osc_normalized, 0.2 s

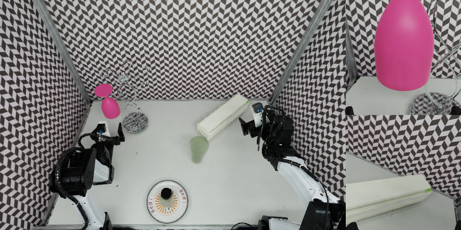R 416 -294 249, 95 17 -27, 25 -91 32, 94. L 431 339 163, 100 7 6, 7 -100 -2, 94. Camera -103 34 888, 64 1 -77, 0 -100 -1

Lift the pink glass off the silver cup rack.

[0.000, 0.000, 0.000, 0.000, 0.000, 0.000, -1.00, 0.037, 0.006, 0.009, 0.009, 0.008, 0.005, -0.99]
